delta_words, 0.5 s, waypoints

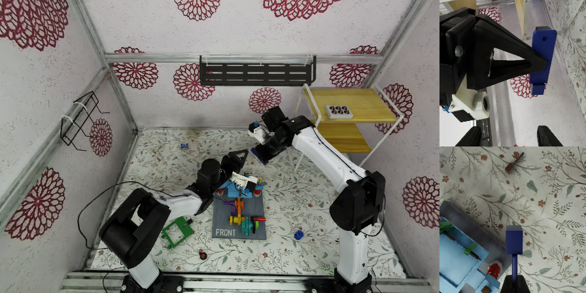R 157 644 493, -26 93 27, 81 5 58, 4. L 81 609 467, 69 5 72, -17 98 9, 47. Camera 833, -1 76 65, 100 1 0

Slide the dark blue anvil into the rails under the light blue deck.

R left 11 up 35 near 17 tipaway 3 ccw 10 tipleft 1 close 4 L left 7 down 1 away 1 tipaway 3 tipright 1 open 1
